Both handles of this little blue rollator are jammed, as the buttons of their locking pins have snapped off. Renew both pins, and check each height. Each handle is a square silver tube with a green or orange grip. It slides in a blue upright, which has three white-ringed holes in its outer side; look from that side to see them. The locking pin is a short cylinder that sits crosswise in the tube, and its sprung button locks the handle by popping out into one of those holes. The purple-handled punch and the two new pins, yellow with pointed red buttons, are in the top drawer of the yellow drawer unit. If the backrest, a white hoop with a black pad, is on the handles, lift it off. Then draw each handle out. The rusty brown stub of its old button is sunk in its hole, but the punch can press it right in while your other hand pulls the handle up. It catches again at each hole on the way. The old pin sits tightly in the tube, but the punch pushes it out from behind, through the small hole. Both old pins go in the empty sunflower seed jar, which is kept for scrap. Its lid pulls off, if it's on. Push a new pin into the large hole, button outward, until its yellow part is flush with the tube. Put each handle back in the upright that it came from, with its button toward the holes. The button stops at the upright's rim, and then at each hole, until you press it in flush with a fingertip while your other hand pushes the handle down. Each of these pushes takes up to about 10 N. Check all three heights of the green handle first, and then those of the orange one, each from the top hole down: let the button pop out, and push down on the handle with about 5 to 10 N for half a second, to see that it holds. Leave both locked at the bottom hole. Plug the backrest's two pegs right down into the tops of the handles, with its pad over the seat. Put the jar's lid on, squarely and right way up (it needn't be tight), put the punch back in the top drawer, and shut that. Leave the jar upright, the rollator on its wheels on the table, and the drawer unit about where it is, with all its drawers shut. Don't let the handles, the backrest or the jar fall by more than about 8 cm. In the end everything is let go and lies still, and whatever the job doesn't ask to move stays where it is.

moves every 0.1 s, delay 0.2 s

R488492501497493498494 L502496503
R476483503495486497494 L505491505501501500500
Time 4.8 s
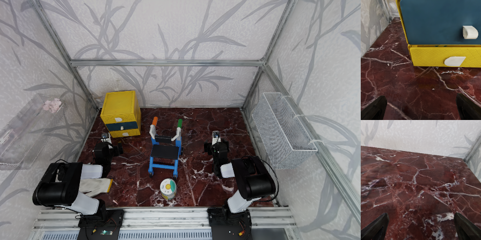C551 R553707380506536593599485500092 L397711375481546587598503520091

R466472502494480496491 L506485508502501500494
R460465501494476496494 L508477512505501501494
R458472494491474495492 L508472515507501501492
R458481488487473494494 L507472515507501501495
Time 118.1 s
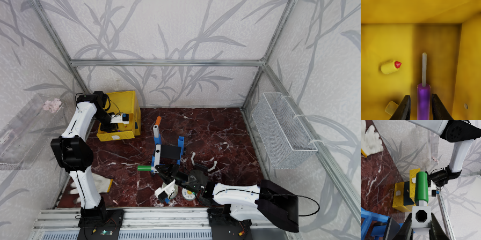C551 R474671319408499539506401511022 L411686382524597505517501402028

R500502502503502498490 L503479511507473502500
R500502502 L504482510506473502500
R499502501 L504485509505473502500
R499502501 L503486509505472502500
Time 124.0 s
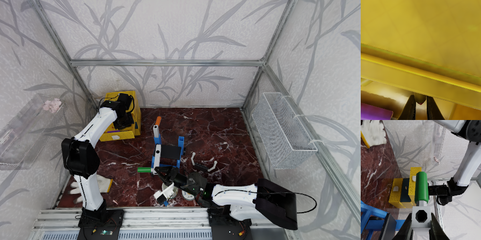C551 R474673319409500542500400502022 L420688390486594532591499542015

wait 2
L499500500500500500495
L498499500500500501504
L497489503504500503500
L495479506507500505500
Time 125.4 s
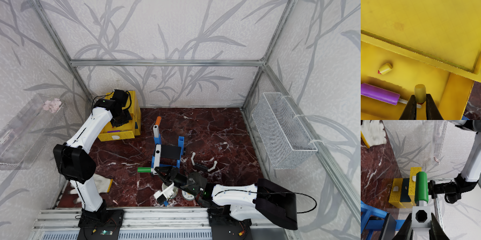C551 R474673319409500542500400502022 L421676388488590542587489548013

L534475473498494473500
L538478472497495473500
L540481470494496474500
L541484469492496474500
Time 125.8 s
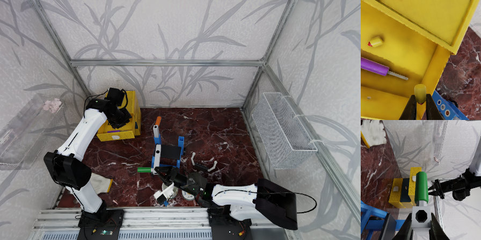C551 R474673319409500542500400502022 L428670382506591542578470555013

L541486470490496475500
L540487469489496475500
L538485469488496476500
L537484468487496476500
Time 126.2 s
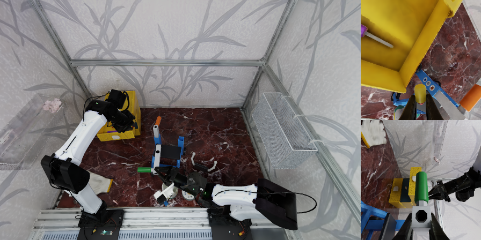C551 R474673319409500542500400502022 L439669373525591533567459562013

L535481469487495477500
L533481468486495478500
L531480468485495478500
L530479468484495479500
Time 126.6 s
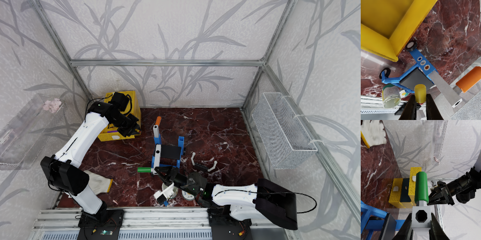C551 R474673319409500542500400502022 L449669365541589522555457572013

L529479468483495479500
L528478468482496480500
L527479468481497481500
L527479469480497481500
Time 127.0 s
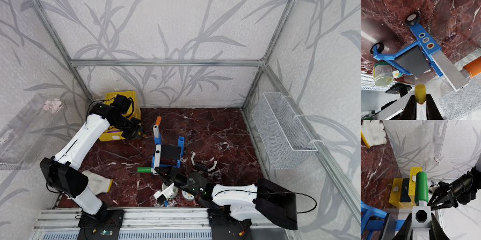C551 R474673319409500542500400502022 L458667357556582508541463583013

L527481469479498482500
L527483469479498483500
L520483476485499487500
L518484478486499488500
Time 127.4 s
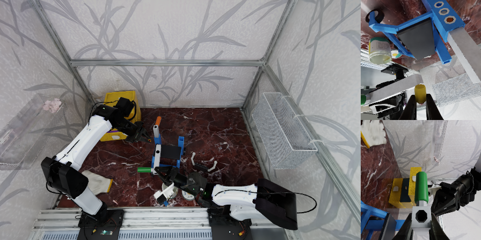C551 R474673319409500542500400502022 L465666350566575496534474590013

L516483481487500489500
L516485481487500490500
L514485484490501491500
L512488486490501492500
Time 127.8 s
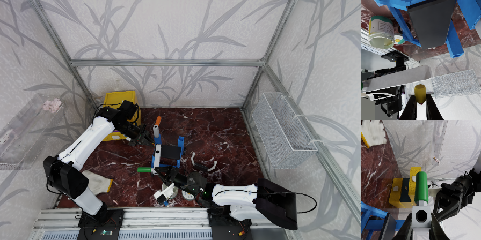C551 R474673319409500542500400502022 L469665345572568487531485594013

L511489488491501493500
L511491487490501493500
L511492487490501494500
L511493487490501494500
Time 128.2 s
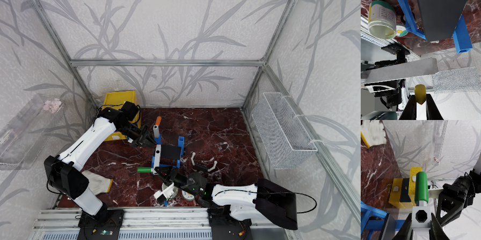C551 R474673319409500542500400502022 L472664342575564483530491595013

L510493489491501494500
L508493492493501495500
L506492495495501495500
L505492497497501496500
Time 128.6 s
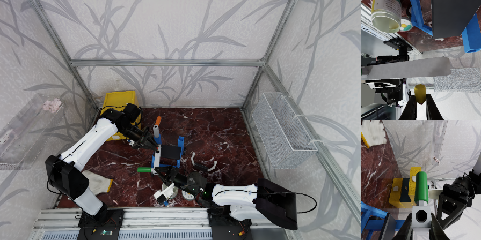C551 R474673319409500542500400502022 L474664340576561478530497595013

L505492496497501496500
L505491496497501496500
L504492497498501496500
L502493498
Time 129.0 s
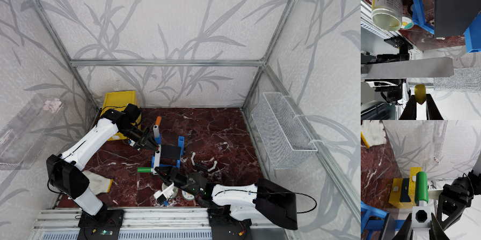C551 R474673319409500542500400502022 L474664339577559476530499595013

L501495499
L501496500
L500497501
hold
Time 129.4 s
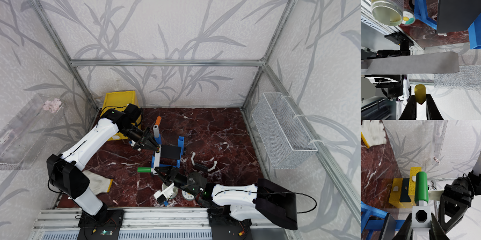C551 R474673319409500542500400502022 L475663338578557475530500595013

hold
hold
hold
L500503502501500495500
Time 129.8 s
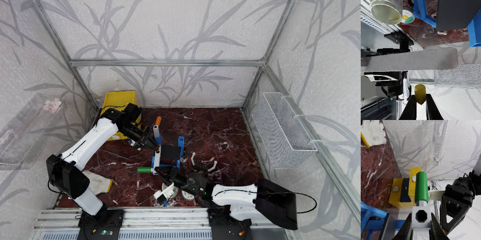C551 R474673319409500542500400502022 L475662339579556475531500595013

L501504503501501490500
L500507502500501490500
L498506501500500492500
L496505502500499493500
L495505501500499494500
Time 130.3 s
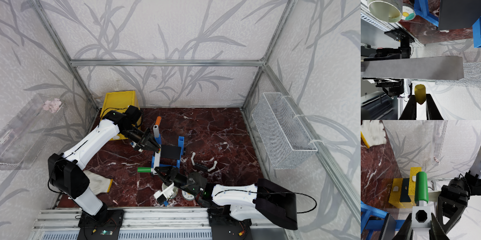C551 R474673319409500542500400502022 L476664338582551472532500595013

L495503501501499496500
L496499501502499497500
L497498500502499497500
L497498500502499498500
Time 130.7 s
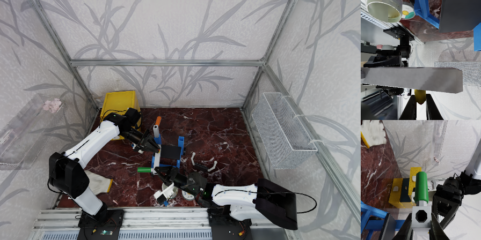C551 R474673319409500542500400502022 L476666338583548472531502595013

L496499500
L496498500
L497498499
L498498499
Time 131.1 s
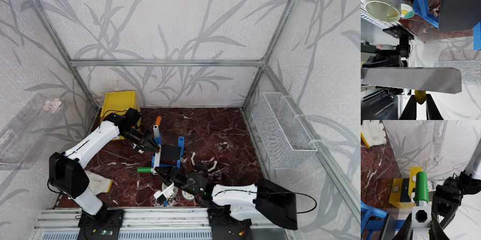C551 R474673319409500542500400502022 L475666339584547472531501595013

L499498499
hold
hold
hold
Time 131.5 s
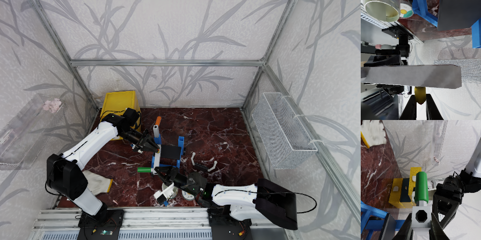C551 R474673319409500542500400502022 L475665338584547474530499595013

L500503501
L499505502
L499506502
L499507503
L502506502
L504505502
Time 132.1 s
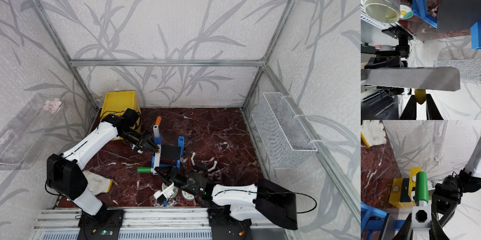C551 R474673319409500542500400502022 L474666339584547474530499595013

L506504501500500499500
L507503499
L506502499499501495500
L503500500499501492500
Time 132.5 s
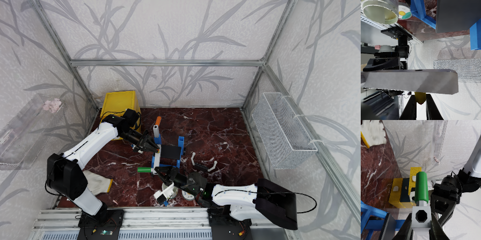C551 R474673319409500542500400502022 L475667339585546474530498595013

L501499500499501490500
L501499498498501489500
L501500498498501489500
R499498499 L501500498498501490500
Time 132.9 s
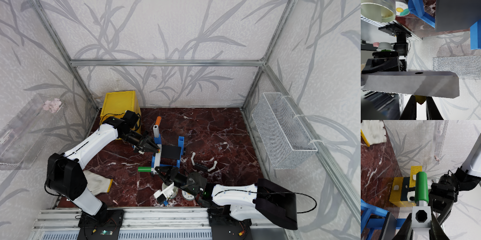C551 R474673319410501543500400502022 L475668339588540474530497595013

R500498499 L501501499498501491500
R500498500 L500502499498501492500
R500498500 L500504498498501495500
R500498500 L500507499498501498500
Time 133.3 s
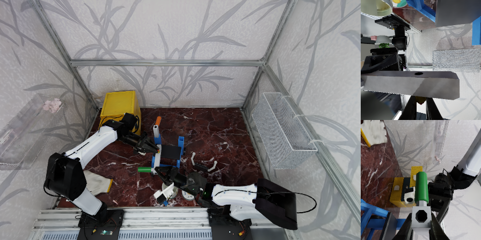C551 R474674319409501542500400502022 L474669339592531474529495596013

R500497500 L501507499
R500498500 L501506499
R500498500 L501506499
R500498500 L501506499
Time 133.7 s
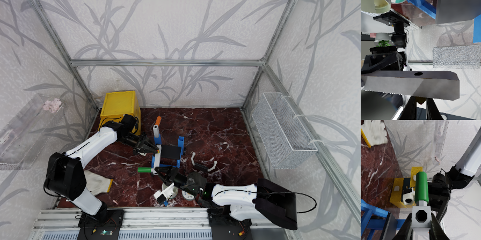C551 R474674319409501542500400502022 L474669339593527474529494596013

R500498500 L501506499497501501500
R500498500 L501506499497501501500
R500498500 L501506499497500501500
R500498500 L501506499497500501500
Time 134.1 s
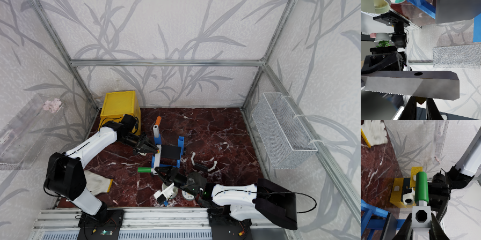C551 R474674319409501542500400502022 L474669339593527473529493595013

R500498500 L501506499497500501500
R500497500 L501505500497500502500
R501497500 L500505501498500502500
R501497500 L500504500
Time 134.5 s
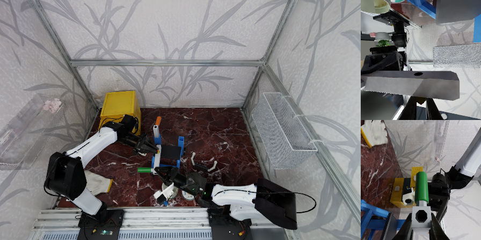C551 R474674319409502542499400503022 L474669339593526473529494595013

R500496500 L500503500
R500495500
R501495500
R501495500
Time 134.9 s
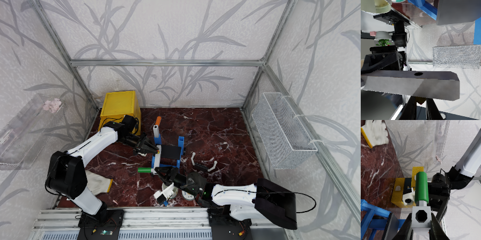C551 R474674319409502542499400503022 L474670339593525473529495596013

R500496500
R500496500
R500496500
R500496500 L500500500
R500496500 L500497500
R501496500 L501495500
R501496501 L501494500
R501497501 L501495501501500500508
R501497501 L501495501
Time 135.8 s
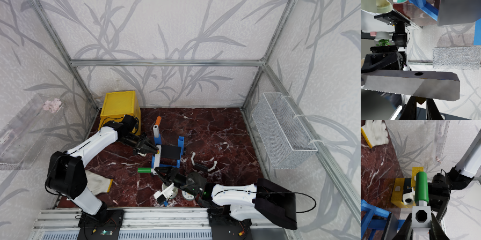C551 R473674319409502542499400503022 L474669339592527473529497596013

R501497501 L501496501501500499514
R501498500 L501496501501500499509
R500501500 L501493500501500498516
L500491500502500499510
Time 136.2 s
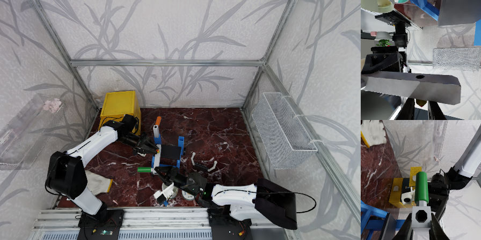C551 R474673319409500542500400502022 L474669339592528472529498596021

L494486501502500499512
L489481503502500498507
R499503499 L486478506503500497509
R499508499498499497490 L483478508503500497506
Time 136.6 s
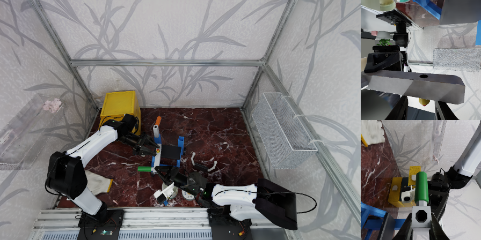C551 R474672319410499543502400501022 L474667338592529472530499595037

R498512500497499496490 L485485507511499494507
R498514500497500496490 L489491505519498492505
R499515501497500495490 L492495501524498490506
R499514502497500496490 L493494501529497489500
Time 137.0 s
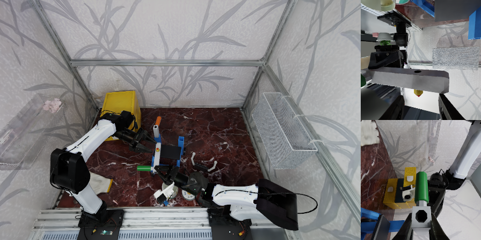C551 R474670319409495541505400499022 L469665341591531473530495595048

R499513501497500496490 L494492505532497488506
R499512501497500496490 L494492507533497487505
R500509500498500497490 L496492509533498487506
R501506501 L497492509533498488500
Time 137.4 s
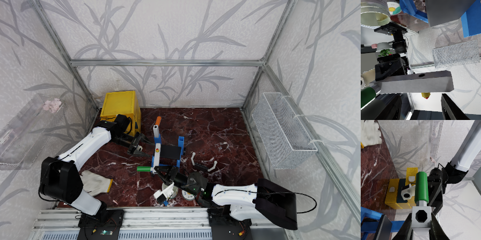C551 R473671319409497541503400500022 L468668339593532480528476593054

R501503501 L498490508534499488506
R501502500 L499489508534499488505
L499488507535499488506
L500487506535499488500
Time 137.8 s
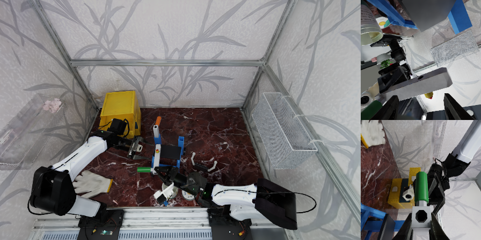C551 R473673319409500541501400501022 L467672339595530489524454586061

L500485505536500488506
L501483505536500488505
L501481504537501489506
L501481502537501489500
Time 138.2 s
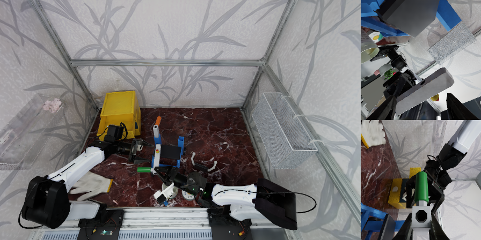C551 R473673319409500541501400501022 L467675339597526499519432571069

L501479501538501489500
L500479500538500489500
L499478500539499490500
L499477500539499490500
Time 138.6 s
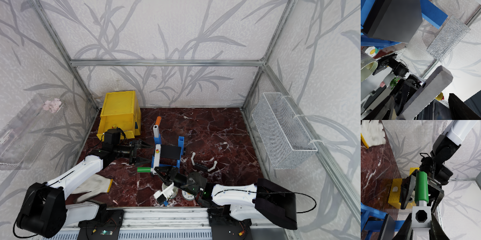C551 R473673319409500541501400501022 L466677339598521506514418556072

L498475500540499490500
L498475499540498490500
L497476497537498491500
L496476495535498491500
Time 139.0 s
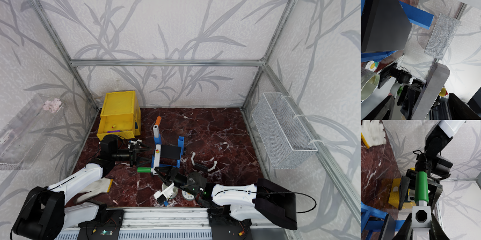C551 R473673319409500541501400501022 L466678340598514514509407535072

L496474495531499492500
L497474496525500494500
L498474497521501495500
L499477496517502496500
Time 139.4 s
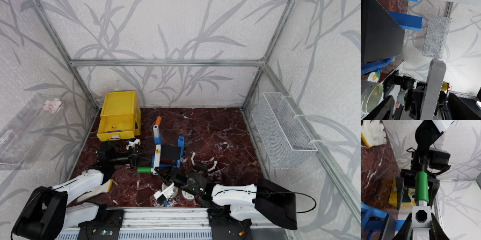C551 R474673319409500541501400502022 L465679339598508520504402518072

L499479495515503496500
L499481494514503497500
L499484494512503497500
L500488494510503498500
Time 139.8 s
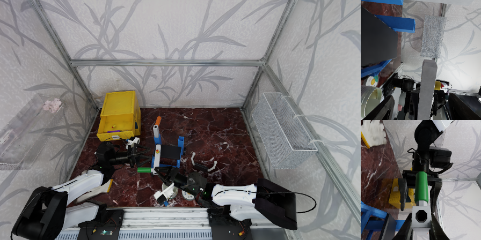C551 R474673319409500541500400502022 L465676340598505521502401511072

L500493496506502499500
L500497498503501500500
hold
hold
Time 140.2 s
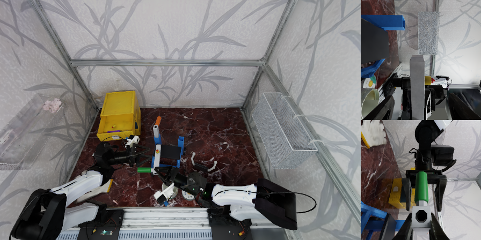C551 R474673319409500541501400501022 L465672338598501518500400502072

hold
hold
hold
hold
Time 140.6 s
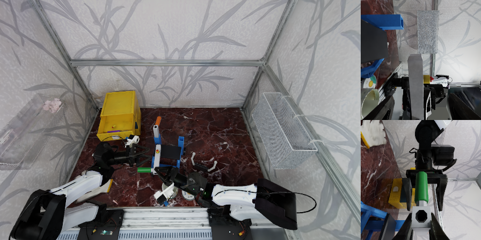C551 R474673319409500541501400501022 L465672338598501518500400501072

hold
hold
hold
hold
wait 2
